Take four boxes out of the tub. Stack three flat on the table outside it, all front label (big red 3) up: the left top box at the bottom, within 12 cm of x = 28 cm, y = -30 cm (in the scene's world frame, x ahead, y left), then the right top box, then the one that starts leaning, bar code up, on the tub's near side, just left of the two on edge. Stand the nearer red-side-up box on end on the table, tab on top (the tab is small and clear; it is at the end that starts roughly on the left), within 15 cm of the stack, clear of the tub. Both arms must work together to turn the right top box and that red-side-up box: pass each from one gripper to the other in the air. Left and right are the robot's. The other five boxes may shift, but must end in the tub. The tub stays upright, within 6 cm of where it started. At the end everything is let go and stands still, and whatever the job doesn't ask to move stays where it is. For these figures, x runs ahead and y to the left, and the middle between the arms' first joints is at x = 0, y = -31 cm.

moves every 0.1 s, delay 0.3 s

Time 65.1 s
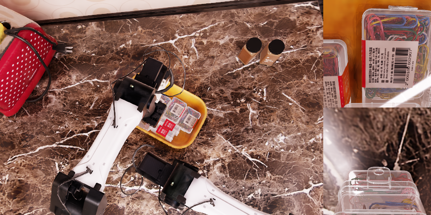C577 R508731245502600499538500592065 L487729296509600505586495449048

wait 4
R499499501
hold
R499491501 L500493500501500499490
R500482501 L500486501502500499490
R500470500498503505500 L502469503505500497490
R503462498495507509500 L503452504508500495490
R506460497492511514500 L504441501509497489490
R505460498490514519500 L506431498510493482490
R505466498489516521500 L506432494509490476490
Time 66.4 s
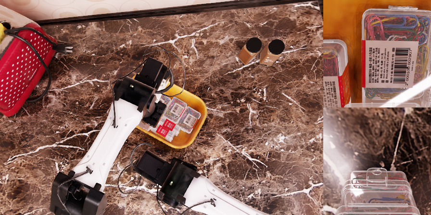C577 R507726245500600499539501592065 L487728296509600505586495448048

R505474494487515521500 L506441493507487473490
R502478492486515521500 L507452491504486472490
R499476494487515523500 L509459489502486471490
R497474495487515524500 L510459488501487470490
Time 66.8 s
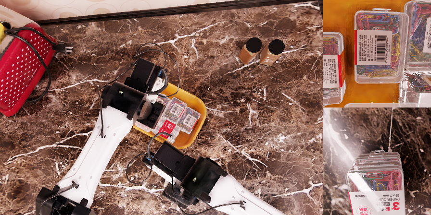C577 R510716246483598492552516584065 L488716293524597511587484453048

R497473496488514525500 L511457487500488470490
R496472497488514526500 L512456486500489469490
R496473497488513526500 L512455485500489469490
R495472497488513526500 L512454484500490468490
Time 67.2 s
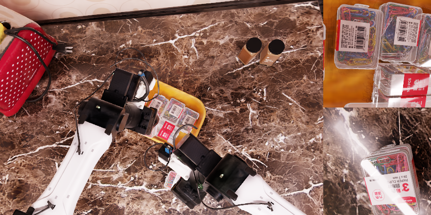C577 R511710245461591485560538570065 L488711287546588514585460467048

R495472498488513527500 L512452485501491468490
R495471498488512527506 L513450487502492467490
R496470499488512527506 L512449487502492467490
R495469499489512527505 L512448485502494467490
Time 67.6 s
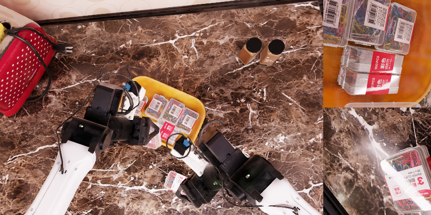C577 R512705244441578482561558554066 L489708279565575514576438480048

R496469499489511528500 L512448484502495467490
R497469500489511528500 L512448482502496466490
R497469501489511528500 L511448481501497466490
R497468501490510528505 L510448479501498466490
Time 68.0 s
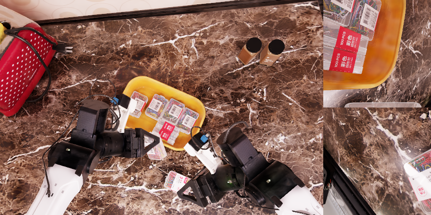C577 R512701243425564484555574539072 L490704271579560516561422490048

R498466502491510529505 L509447479502500467490
R498470503495506523500 L507451488505501474490
R498470503496506522500 L506451490505502476490
R498471503497505521500 L505453490506502478490
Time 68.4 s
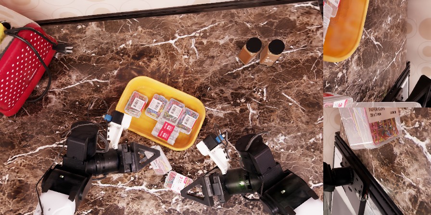C577 R513697243411545488542588520076 L492700262591538517539408501048

R501475501497505520500 L504457487506502480490
R502473503498505519505 L504458487506503482490
R502472503500504518505 L504458490507503484490
R502473502501504517500 L504461490508503486490
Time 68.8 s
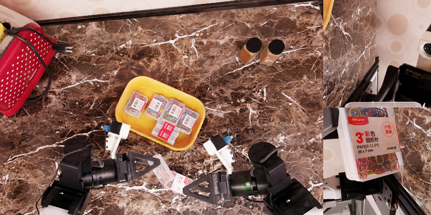C577 R513694243404528493528596507077 L494697256596521517520402506048

R503475501502503515500 L503463491508503487490
R504476501502503515500 L502465491508503488490
R505476500502504516500 L503467490508503489490
R505478500501504516500 L503470490507503489490
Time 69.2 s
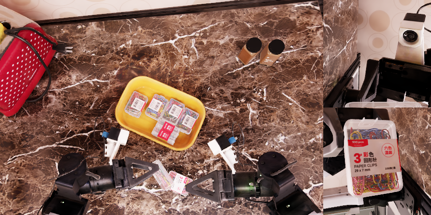C577 R513691244402517497517599499081 L494693254598511517510401508048

R504481500502503513500 L503473492507503491490
R504482502504503510500 L503475495507503493490
R504483501506502508500 L503478498507502495490
R504488500506501506500 L502481498506502497490
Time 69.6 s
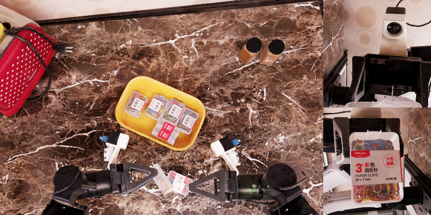C577 R513689244400508499508600494081 L494691252599504516503400508048

R504492500505501504500 L502484499506502497490
R504494500505501503500 L502485499505502498490
R504495499505501502500 L502486499505501498490
R502495499504501502500 L501488500504501498490
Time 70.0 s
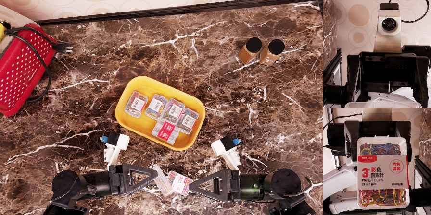C577 R513686244400503500503600495081 L494689251599502515501400506048

R501496499503500501500 L501488501504500499490
R501496500 L500490501504500499490
L500493501503500499490
hold
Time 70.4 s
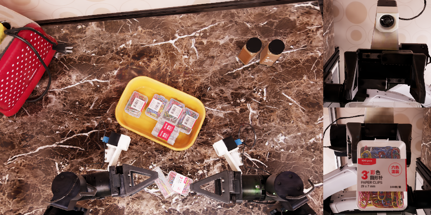C577 R514685244400501501501600498081 L495687251599500514500400505048

hold
L500502501
L500502501
L500502501
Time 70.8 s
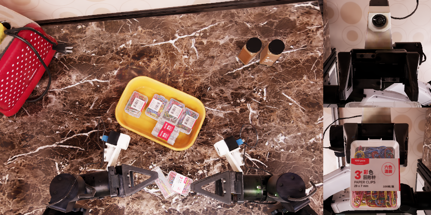C577 R514684244400501501501600499081 L495685251599499514499400501048

L500502501
L500502501
L500502501
L500502501
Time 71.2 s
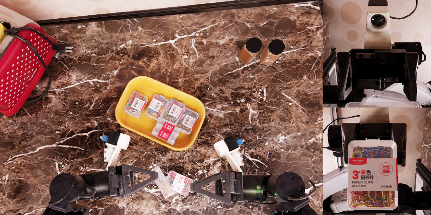C577 R514685244400502501502600499081 L495685251599499514499400501048

R499498501
hold
hold
hold
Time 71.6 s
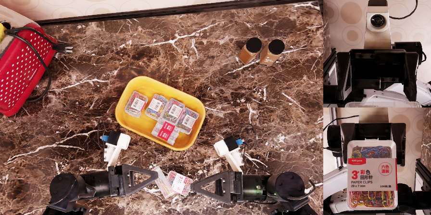C577 R514685244400502501502600499081 L495685251599499514499400502048

hold
R494500501
R488500502500498501500
R481500505
R475499505500497501500
R482497503
R483496503
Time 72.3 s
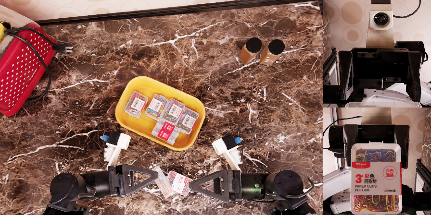C577 R511685245400502500502600498081 L495685251599499514499400502048

R485498502
R486500501
R487500501
R488500501
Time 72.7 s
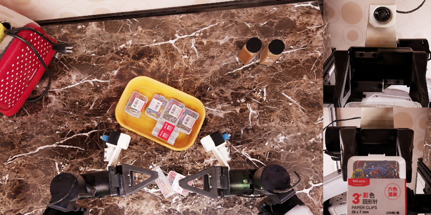C577 R505684246400501497501600500081 L495685251599499514499400502048

R488500501
R491501501
R492501501
R491500500
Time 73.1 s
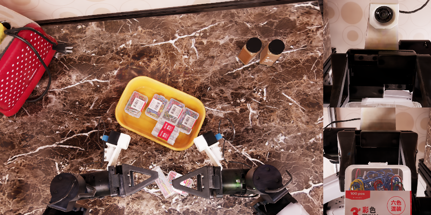C577 R502684246400501497501600500081 L495685251599499514499400502048

R489500500
R490500500
R493501500
R496501500
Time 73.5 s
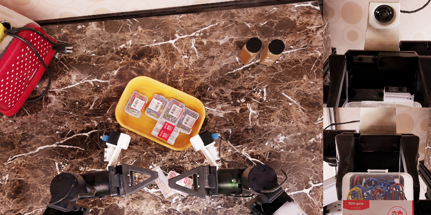C577 R500684246400501498501600500081 L495685251599499514499400502048

R497501500
R497501499
R497501499
R497501499
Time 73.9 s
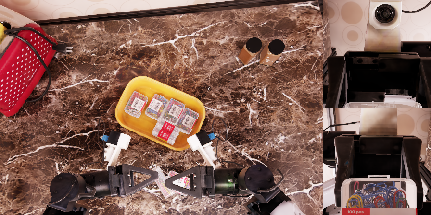C577 R499684246400501498501600500081 L495685251599499514499400502048

R499501500499500501460
R500500500499500501460
R500500500500499500475
R500499499500499500489
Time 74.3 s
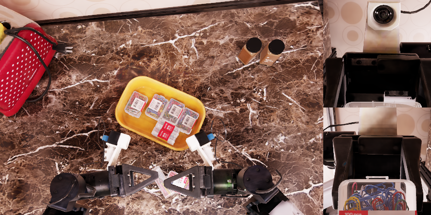C577 R498684246400501498501600499062 L495685251599499514499400502048

R500499499500499500489
R500499500500499500489
hold
hold
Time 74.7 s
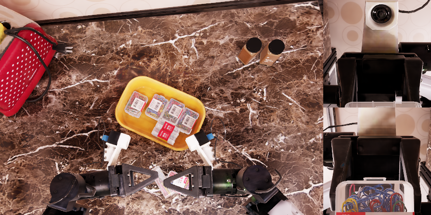C577 R498685246400501498501600499049 L495685251599499514499400502048

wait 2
L500500500500500500516
L500500500500500500516
L500500500500500500512
R501503499
R501503499
R501503499
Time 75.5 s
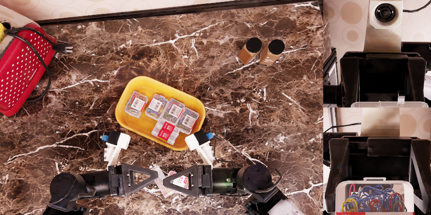C577 R498683247400500498500600499049 L495685251599499514499400502062

R509504499501500498490 L492500499
R517505499502500498490 L483500498
R520507497508498494490 L483502500501500505500
R520508494514495490490 L484504502501499509500
R516510491518492487490 L493506503501499513500
R514513492519491485490 L499511507500499516500
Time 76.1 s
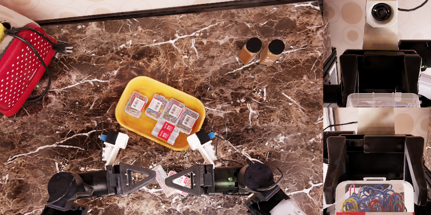C577 R501685247400503498503600499049 L492685252599500515499400502062

R513516492519491484490 L502520511499498520500
R514520490518491483490 L504526513498497524500
R514521489518490482490 L504528513498498527500
R515520489519490482490 L504532512498499529500
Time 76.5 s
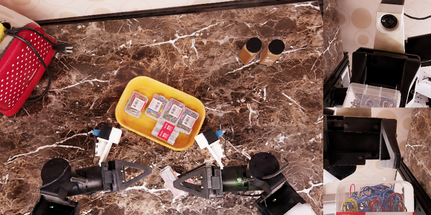C577 R505686247402516494515597517049 L491683256598511517511401496062

R515520490519491483490 L502537511497500530500
R516521491520491483490 L500538509497501531500
R516521491520492482490 L499536507497502531506
R515518492521491483490 L498533507498503531506
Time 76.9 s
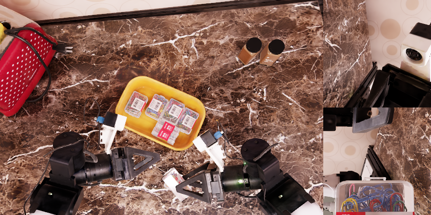C577 R508691245406533489528589535049 L493685263593532520534406491062

R515518492521491483490 L496532506498504531505
R514517491520491483490 L495531505498505531500
R512516491520490483490 L494531504498506531505
R512515493521491483490 L493530503498507531500
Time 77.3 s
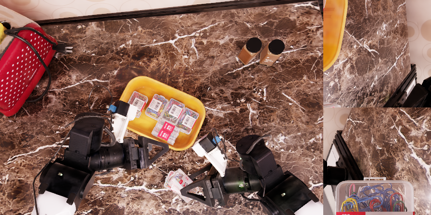C577 R512697244414550491539576553049 L496691269581555519557419487068

R512515494521491483490 L492529502498508531505
R512515494521491483490 L491529501497508531500
R512515496521491483490 L490528500497509531505
R512514497521491483490 L490527500497509530500
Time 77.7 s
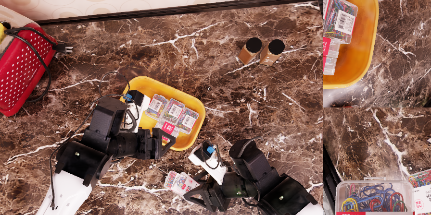C577 R515703242426567494545556570049 L497696275563576516577440479074

R511514498521492484490 L488527499497509531505
R511514499521492484490 L487526498496509530500
R510510500516495488490 L486521494495507524500
R511511499514495488490 L485519493495507522500
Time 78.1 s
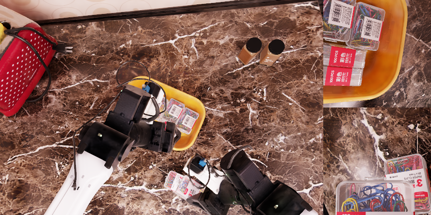C577 R516707241437577500545537581049 L499700279547587515586459471079

R512512498512496489490 L485518492495506521500
R511514496511495489490 L488517495496506520500
R511512496509496491490 L489516493495505517500
R510511497509497491490 L488516492494505517507
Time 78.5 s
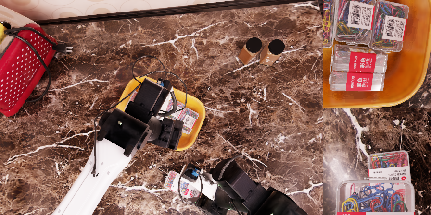C577 R517710241445583509543519588048 L498703281531594513590475465081

R509510497509497491490 L488515493495506518507
R508511496510496491490 L489515495495506519500
R508509497508497493490 L489515492495505517500
R507506499506498495490 L487513489494503513500
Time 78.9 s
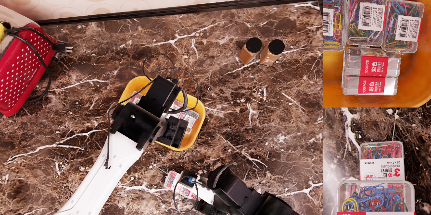C577 R519713241451586514541508591048 L498705283520597512591486460087

R505503500504499497490 L485511488494502510500
R504501499503499498490 L487508489494501508500
R503501498 L489508491495501507500
R503501498 L490508491495500506500
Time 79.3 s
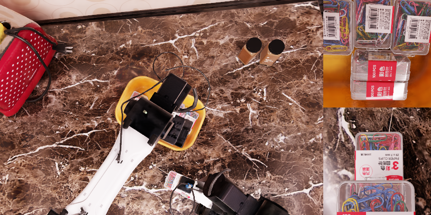C577 R520714240456588518540502592049 L498706283512599512590494456087

R503501498 L492508492496500505500
R502501498 L495506494497500503500
R501501498 L497505496498500502500
L498504497
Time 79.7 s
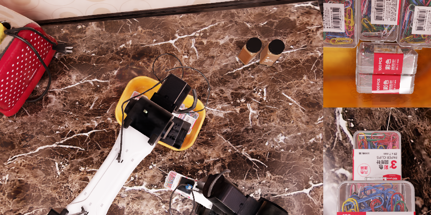C577 R520715240456588519539500592048 L496707282508599509590497456087

L499504498
L500503498
hold
hold
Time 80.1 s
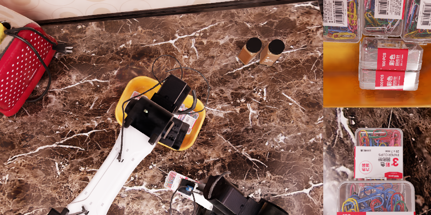C577 R520715240456588519538500592048 L496708281507599508590497456087

hold
hold
R494500503
R488501506
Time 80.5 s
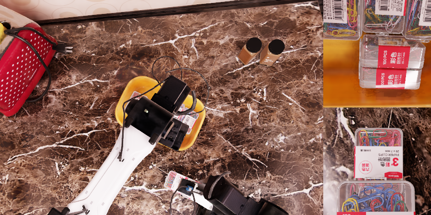C577 R520715240456588519538500592048 L496708281507599508590498456087

R479502510
R472500514
R474496514
R477497513501502503490
R480501512501502503490
R481503511
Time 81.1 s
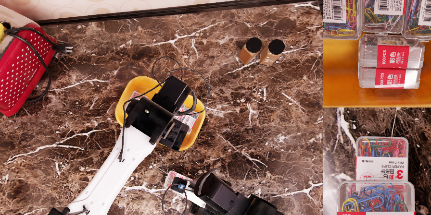C577 R515717242458589517537500593048 L496708281506599508590498456087

R484505509
R487503508501502502490
R489503507501502503490
R492505506
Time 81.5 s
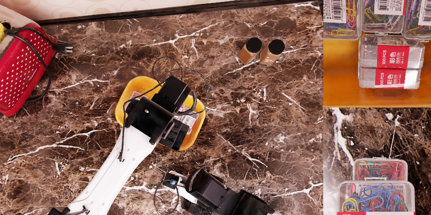C577 R512719243458589517537500593048 L496708281506599508590498456087

R494508504
R496511503
R498512502
R498509502
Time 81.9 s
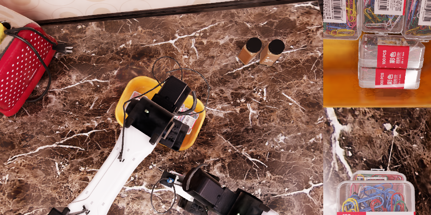C577 R510720245455587519537499593048 L496708281506599508590498456087

R498506501
R498505501
R499505501
R500505501
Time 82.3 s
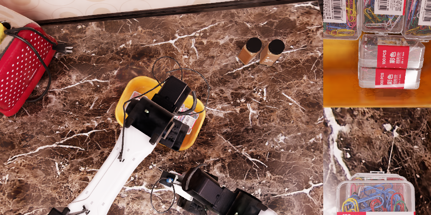C577 R510721245455587519538499593048 L496708281506599508590498456087

R500503500
R500501500499500499518
R501501500499500499518
R501501500499500499513
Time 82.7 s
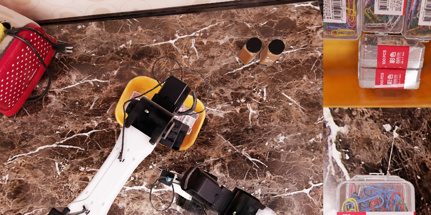C577 R509722245456588519538499592048 L496708281506599508590498456087

hold
hold
hold
hold
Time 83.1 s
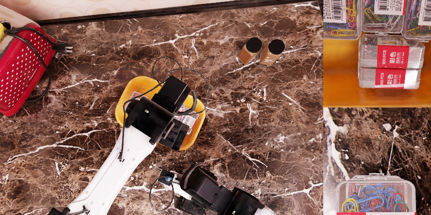C577 R509723245456588519539500592065 L496708281506599508590498456087

hold
hold
R499498501
R499498501
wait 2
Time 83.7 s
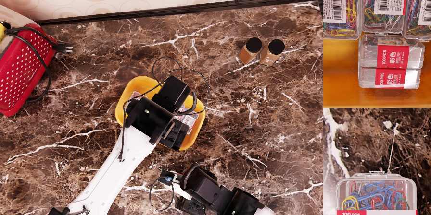C577 R509722245457588518539500592065 L496708281506599508590498456087

hold
R503493498
R507486497
R511472497501497502500
R514459498501493505500
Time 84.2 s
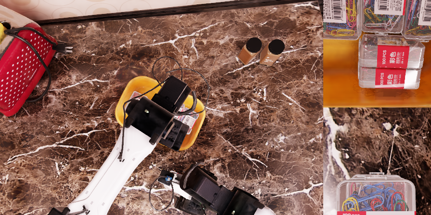C577 R510722245457588518539500592065 L496708281506599508590498456087

R512461499501493505500
R510462500500487507500
R510464498499481508500
R508473497499483506500
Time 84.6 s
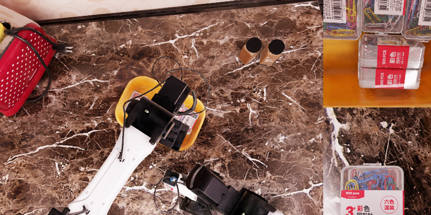C577 R513713246454587519537499593065 L496708281506599508590498456087

R506468496500479509500
R505465494499476510500 L500500499
R507460497499473512500 L500500498
R507459497499472514500 L500499496
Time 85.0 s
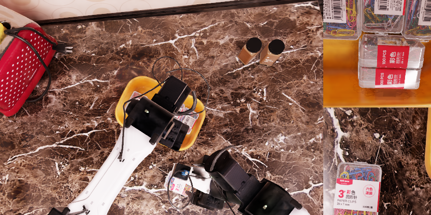C577 R516703249446583511524502597065 L496708281506600508590498456087

R506466492498470513500 L502497496
R507474489497470512500 L503494496
R504481486497476510500 L503491499503500498500
R504483485497478510500 L502490500503499498500
